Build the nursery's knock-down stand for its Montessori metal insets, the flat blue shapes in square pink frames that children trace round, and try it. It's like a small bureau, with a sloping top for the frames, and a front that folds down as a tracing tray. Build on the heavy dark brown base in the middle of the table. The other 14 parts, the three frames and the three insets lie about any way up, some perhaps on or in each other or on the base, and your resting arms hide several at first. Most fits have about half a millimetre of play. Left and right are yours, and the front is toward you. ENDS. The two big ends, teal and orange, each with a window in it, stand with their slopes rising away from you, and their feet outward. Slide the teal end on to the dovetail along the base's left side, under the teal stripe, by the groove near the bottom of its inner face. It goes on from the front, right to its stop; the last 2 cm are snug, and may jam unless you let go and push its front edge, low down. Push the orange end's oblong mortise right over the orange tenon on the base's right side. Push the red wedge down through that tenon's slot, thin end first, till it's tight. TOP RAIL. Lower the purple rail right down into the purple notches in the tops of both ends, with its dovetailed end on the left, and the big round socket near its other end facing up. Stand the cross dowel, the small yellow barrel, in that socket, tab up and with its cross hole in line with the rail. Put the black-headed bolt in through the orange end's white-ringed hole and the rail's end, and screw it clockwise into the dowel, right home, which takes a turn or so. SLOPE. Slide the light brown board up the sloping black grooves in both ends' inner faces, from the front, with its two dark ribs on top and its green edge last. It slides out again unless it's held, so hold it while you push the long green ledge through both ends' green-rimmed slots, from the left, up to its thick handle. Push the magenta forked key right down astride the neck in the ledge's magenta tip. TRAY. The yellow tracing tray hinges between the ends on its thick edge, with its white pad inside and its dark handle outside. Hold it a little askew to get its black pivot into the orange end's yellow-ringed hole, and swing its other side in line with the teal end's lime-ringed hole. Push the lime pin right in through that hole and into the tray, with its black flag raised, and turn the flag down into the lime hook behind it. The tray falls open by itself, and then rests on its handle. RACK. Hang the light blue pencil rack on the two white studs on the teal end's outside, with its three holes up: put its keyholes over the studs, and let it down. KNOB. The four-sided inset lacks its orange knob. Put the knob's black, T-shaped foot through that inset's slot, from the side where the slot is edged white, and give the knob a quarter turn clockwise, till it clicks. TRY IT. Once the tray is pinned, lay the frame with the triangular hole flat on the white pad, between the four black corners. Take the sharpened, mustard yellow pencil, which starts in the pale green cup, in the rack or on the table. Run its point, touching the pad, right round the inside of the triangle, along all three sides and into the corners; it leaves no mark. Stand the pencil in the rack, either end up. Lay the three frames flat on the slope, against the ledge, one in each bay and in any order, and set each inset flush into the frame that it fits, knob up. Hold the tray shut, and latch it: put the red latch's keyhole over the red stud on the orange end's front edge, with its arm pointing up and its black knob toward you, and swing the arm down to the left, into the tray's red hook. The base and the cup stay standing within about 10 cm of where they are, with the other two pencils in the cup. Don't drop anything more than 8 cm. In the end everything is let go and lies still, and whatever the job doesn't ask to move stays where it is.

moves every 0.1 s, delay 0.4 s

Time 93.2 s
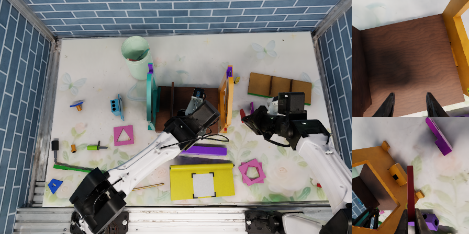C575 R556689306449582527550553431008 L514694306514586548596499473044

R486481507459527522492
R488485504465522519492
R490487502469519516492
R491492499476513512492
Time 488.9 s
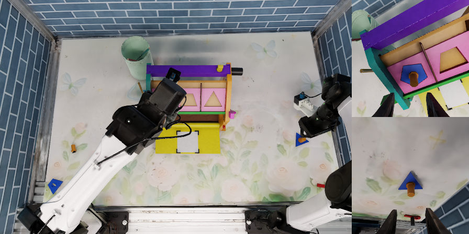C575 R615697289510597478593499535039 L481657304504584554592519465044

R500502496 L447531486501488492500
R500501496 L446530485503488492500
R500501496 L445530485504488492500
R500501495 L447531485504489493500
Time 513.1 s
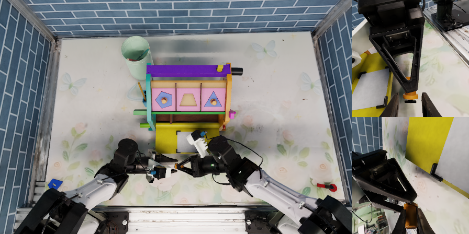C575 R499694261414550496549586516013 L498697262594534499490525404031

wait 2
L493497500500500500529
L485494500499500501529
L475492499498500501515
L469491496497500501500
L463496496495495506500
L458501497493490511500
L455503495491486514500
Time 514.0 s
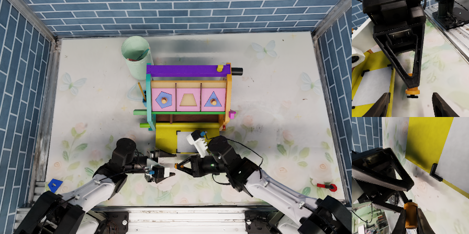C575 R499694261414550496549586516013 L494696264594535502492527404060

L452507493490482516500
L449510489489480518500
L445512486488478520500
L440517482486476523500
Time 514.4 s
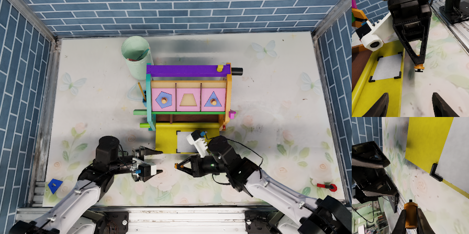C575 R499694261414550496549586516013 L480693266589542515503527404060

L437520480484474524500
L434518481482474525500
L432516482482474526500
L430511481480475525500
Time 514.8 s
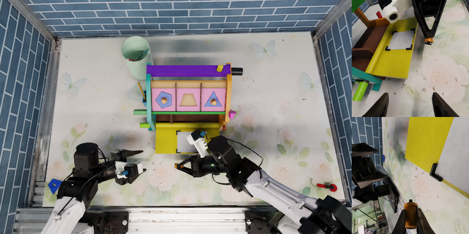C575 R499694261414550496549586516013 L465693266576556532520527406060

L429510478479476525500
L429506474477477523500
L431504470475478522500
L432501467473478520500
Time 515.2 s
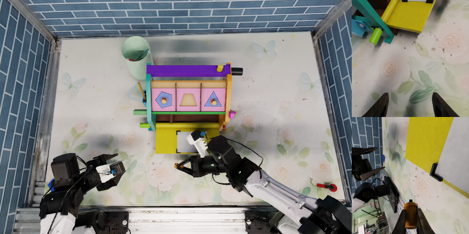C575 R499694261414550496549586516013 L443696264547576544543524413060

L433498465471479518500
L432497467471480516500
L432496469470480515500
L438498473472483513500
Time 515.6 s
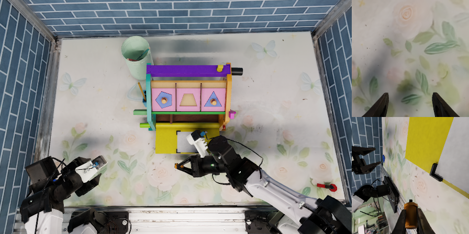C575 R499694261414550496549586516013 L420697259516592536560520423060

L443498476474485512500
L454499479479488509500
L463500482483489507500
L475503486488492504500
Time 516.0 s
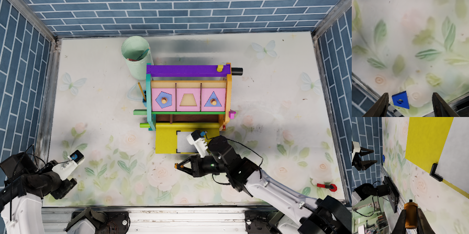C575 R499694261414550496549586516013 L398698253497599510574509433060

L483504490492494503500
L490505493495495502500
L494506495497496501500
L498506494498497500500
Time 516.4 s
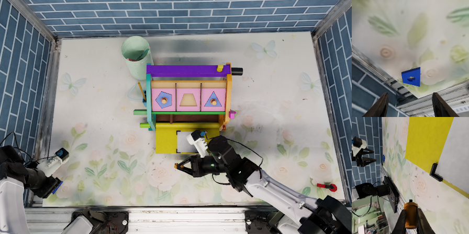C575 R499694261414550496549586516013 L386699249489599492579504439060

L501507493497497499500
L503506491497497498500
L504505492497497497500
L504504492497497497500
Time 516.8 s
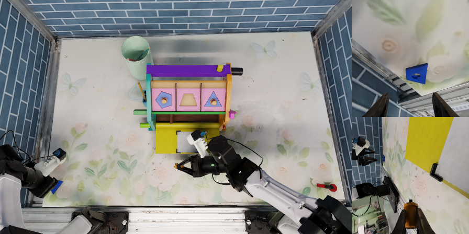C575 R499694261414550496549586516013 L383701249486599490580506440060

L505503492496497497500
L505503492496497497500
L505502492497497497500
L505502492497498498500
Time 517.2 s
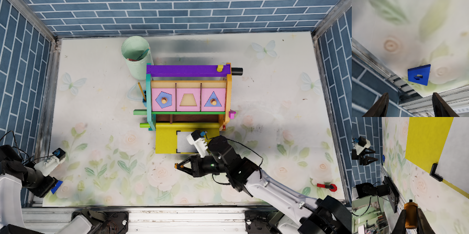C575 R499694261414550496549586516013 L382701249485598490580506441060

L504501493498499498500
L504501495
L503500497
L502500499
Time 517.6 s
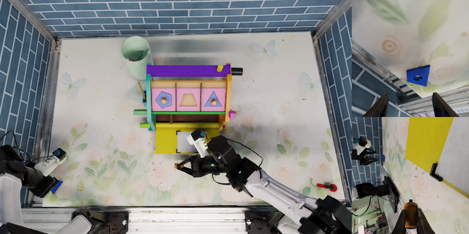C575 R499694261414550496549586516013 L383702248487599489581505442060

hold
hold
hold
hold
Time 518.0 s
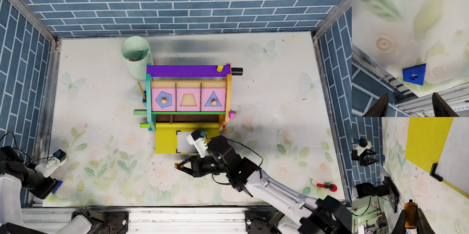C575 R499694261414550496549586516013 L383702247488599487582502442060

L499504500
L498508500
L497512499500500499500
L495514500
L494515501
L494515502
L493515503
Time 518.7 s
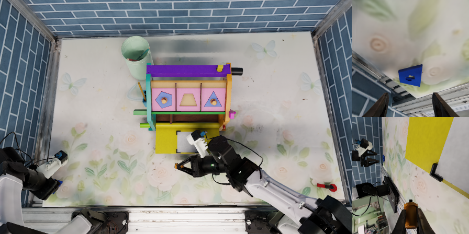C575 R499694261414550496549586516013 L384705245490598486582500443060

L493515503502501501500
L494513503
L495510504
L496507504
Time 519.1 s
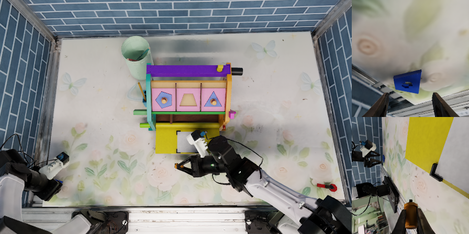C575 R499694261414550496549586516013 L384709244491598485583499444060

L496505504501501500500
L496504504
L496503504
L495501504
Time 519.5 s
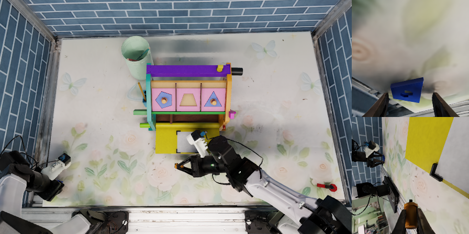C575 R499694261414550496549586516013 L384712244491598485583499444060

L495500505
L495500505
L496500505
L496499504
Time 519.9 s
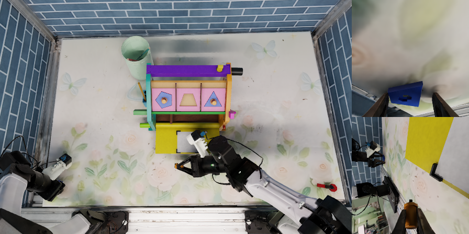C575 R499694261414550496549586516013 L384713244492598484583498444060

L497499504
L497499503
L499499502
hold
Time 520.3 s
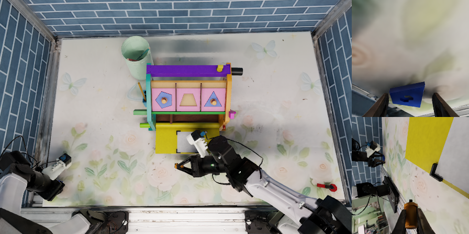C575 R499694261414550496549586516013 L383713244491598485583499444060

hold
hold
L500499500500500500460
L500499500500500500460
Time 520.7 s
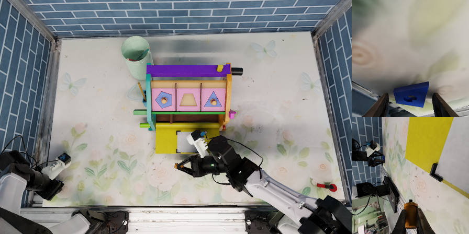C575 R499694261414550496549586516013 L383713245491599486582499443060

L501500500500500500460
L501500500500500500462
L501500500500500500462
L501500499500500500462
hold
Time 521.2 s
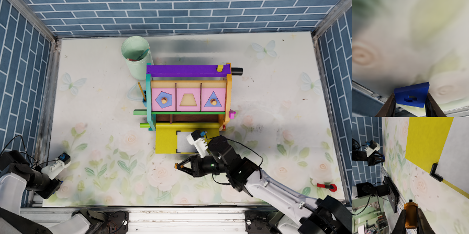C575 R499694261414550496549586516013 L383713245491599486582500443039

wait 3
R507496501507496502490 L501486501501498500490
R513491503514492504490 L501472502502497500490
R523483504525487506490 L516466513509497499490
R531477503532483508490 L533468523515498498490
R536475499539481509490 L549474529520499495490
R537477495543480509490 L557479533524499492490
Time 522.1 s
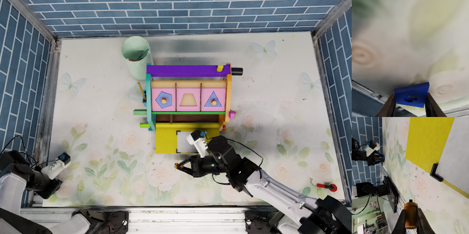C575 R501692262413549498547585524013 L383709246490599488583502444039

R534481492545480508490 L559482531526498489490
R529482492547481507490 L559482532527498488490
R522485492549482506490 L562483533528499486490
R518488492550483505490 L565483533528500484490
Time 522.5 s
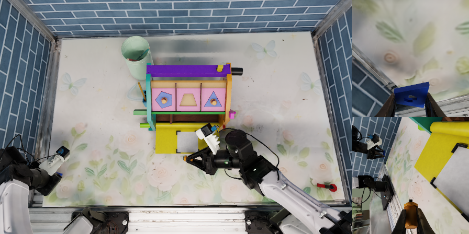C575 R512683267409540505535572560013 L394698255489599511581515444039

R513490493551485504490 L565485533526501481490
R510490495552486504490 L564484533525501480490
R506489496553487504490 L563486531522501478490
R504489497554488503490 L562486529521501476490
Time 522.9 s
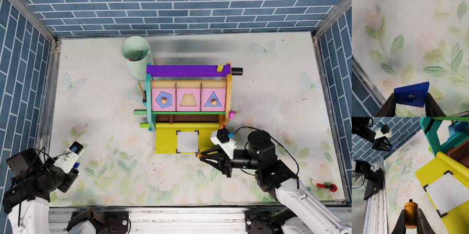C575 R519679267406533510524542587013 L411693262499594535581521445039

R502489496555489503490 L562484526518501475490
R501489495555490502490 L563482525516502473490
R501490495554492501490 L568477522515506472490
R502490495553493500490 L571473519514510470490
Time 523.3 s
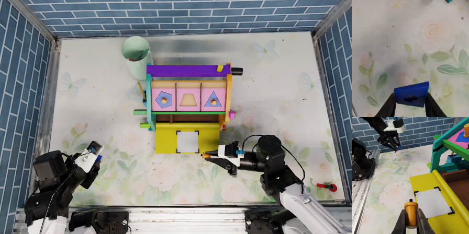C575 R522678267404524515512490599013 L435690269521582554580517443039

R502490495553494500490 L574466514513515470490
R502490495553496499490 L576460511513519469490
R502490495553497498490 L576457508513524471490
R501488496553499498490 L576456504513528472490
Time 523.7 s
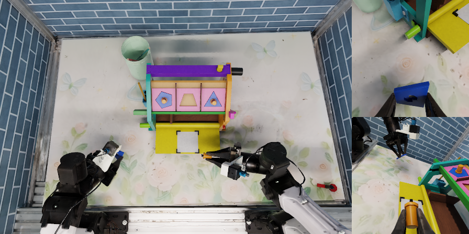C575 R522676267403516517506447585013 L453688271542570557577505437039

R500489499549501497490 L572454502515532474490
R500491500545502497490 L570451500518534475490
R499493501537503497490 L563450499520534477490
R498496501530504497490 L559448498522534477490
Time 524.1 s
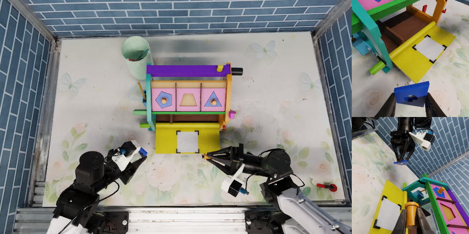C575 R523673267402507519503412548013 L475682272570553547560491421039

R495499500519503498490 L548453498521529479490
R493503500511503498490 L539463495519525482490
R492505500504503499490 L529470494517520486490
R493505500501503499490 L523474495515516488490
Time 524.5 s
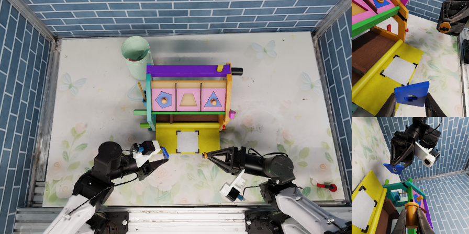C575 R522669269402500521502400507013 L495677271591535521527486405039

R494504501 L518477497513512490490
R495503501500502499490 L515481497512510492490
R497503502 L512484498510508493490
R499503502 L511485499509506494490
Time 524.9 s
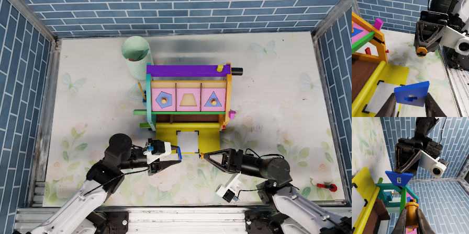C575 R519669268402499521501400501013 L502673269596526507510491401039

R500503503 L509486500508505495490
R500504502 L508486501508504495490
R500504502 L507487502507503495490
R500504502 L506488502507502496490
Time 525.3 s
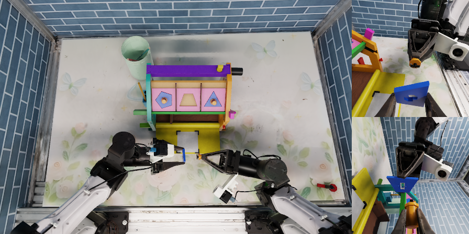C575 R518669268402499522501400500013 L504672268598522501503494400039

R500503501 L506489502507502496490
R500502500 L506489502506502496490
L505490502506502497490
L503493501504501498490
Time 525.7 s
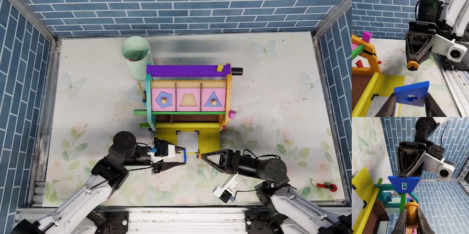C575 R518669268403500522500400500013 L505672268598521500501495400039

L501495500
hold
hold
hold
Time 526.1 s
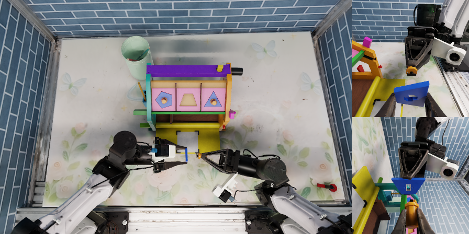C575 R518670268403500523500400500013 L506669269598518500500500400039

hold
R497500501
R494499502499500500490
R492499503
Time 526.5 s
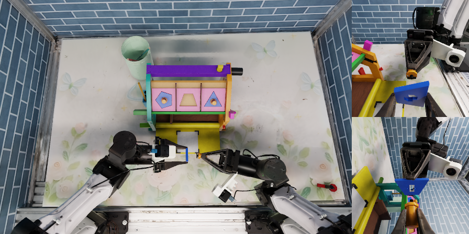C575 R518670268403500523500400501013 L506669269598518500500501400039

R491498505498501500490
R492501504
R492503501497501500490
R495503502
R498500502
R500499504 L500502500
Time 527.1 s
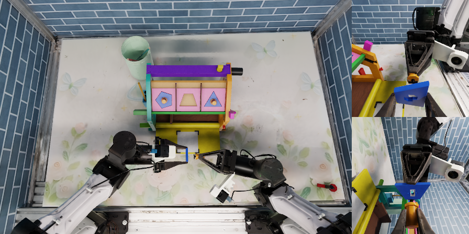C575 R515670268403501522500400501013 L506668269598518500500501400039

R500499503
R499499503
R499498502
R499498502
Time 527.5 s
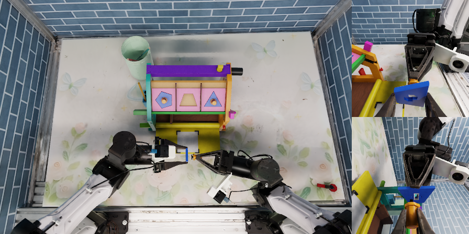C575 R514671268403502523499400503013 L506668269598518500500501400039

R500497502
R500497501
R500497501
R500498500
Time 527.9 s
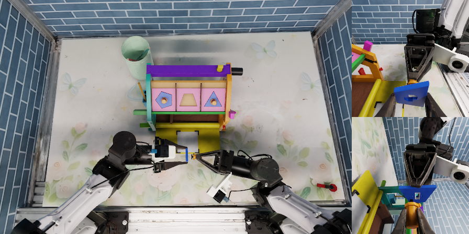C575 R514671268403502523499400504013 L506669268598518500500501400039

hold
hold
hold
hold
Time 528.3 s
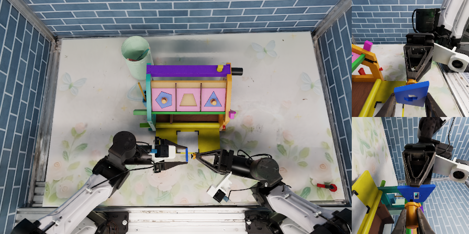C575 R514671268403502523499400504013 L506669268598518500500501400039

hold
R497498500501500500490
R493495501502500501490
R494495502
R496497502
R499499502
hold
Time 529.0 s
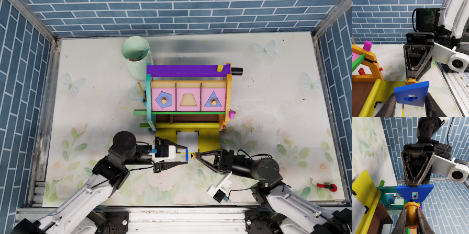C575 R513670268403500523500400503013 L506669268598518500500501400039

hold
R497500501501501499490
R495500502
R494500502
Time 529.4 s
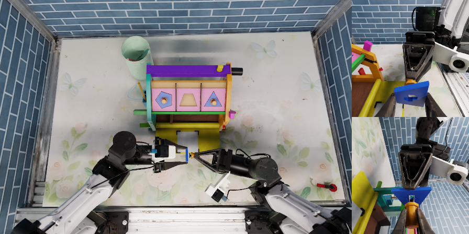C575 R513669269403500523501400502013 L506669268598518500500501400039

R494502502
R493504501
R500500500500500500490
R500500500 L501499498
R501500499 L501499498
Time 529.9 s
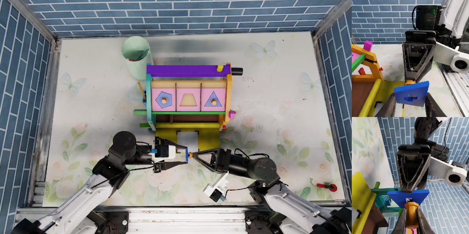C575 R511668269403499524501400501013 L506669269598518500500501400039

L501499498
L498497500500500500490
L495496502
L495496502
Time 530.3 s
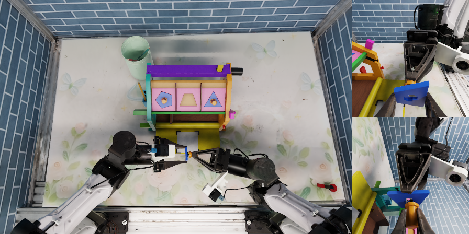C575 R511669269403499525501400502013 L506669269598518501501500400039

L496496502
L497495502
L497494503
L497494503
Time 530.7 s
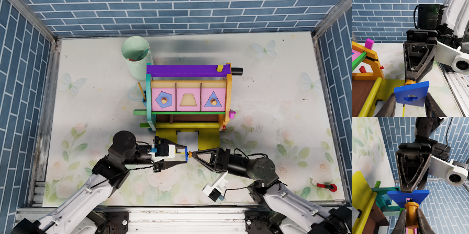C575 R511669269403499524501400502013 L506669269598519500500499400039

L497494503
L497494503
L498495503
L499496501
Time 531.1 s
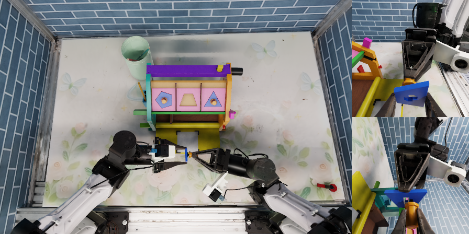C575 R511668269403499524501400501013 L506670268598519499500499400039

hold
hold
hold
hold
